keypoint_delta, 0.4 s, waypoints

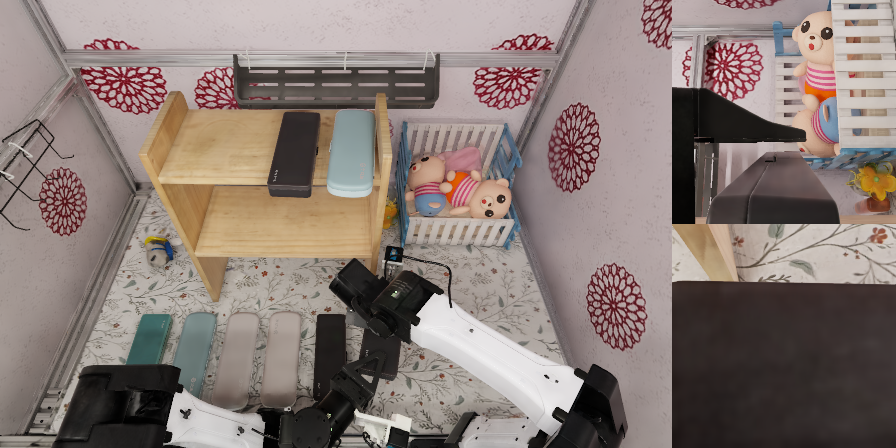R 94 692 355, 13 86 50, 98 -3 -21, 91. L 69 691 251, 66 1 75, -2 100 0, 26. Camera 883, 0 77 64, 100 0 0

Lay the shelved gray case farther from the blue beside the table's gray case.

R503497498491496504501500504 L500500500500473500499526500
